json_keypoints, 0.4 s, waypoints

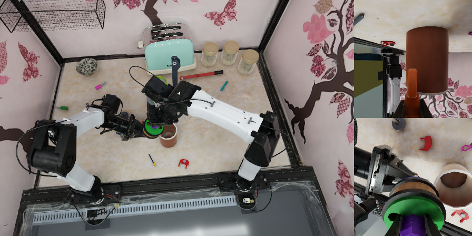R 212 33 215, 10 41 -90, 16 -90 -40, 27. L 216 81 109, -22 -88 -43, 97 -24 -1, 14. Camera -133 -28 915, 45 -3 -89, -8 -100 -1
{"right": {"points": [199.7, -17.0, 323.9, 208.4, 54.1, 224.8, 216.0, 11.2, 206.0]}, "left": {"points": [243.1, 186.0, 160.7, 232.8, 76.8, 109.2, 199.8, 85.1, 109.4]}}

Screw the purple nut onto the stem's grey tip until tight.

{"right": {"points": [199.3, -17.7, 322.1, 213.0, 39.8, 217.3, 211.1, 21.7, 209.0]}, "left": {"points": [244.5, 187.6, 161.4, 228.4, 79.5, 110.9, 208.9, 84.2, 111.0]}}
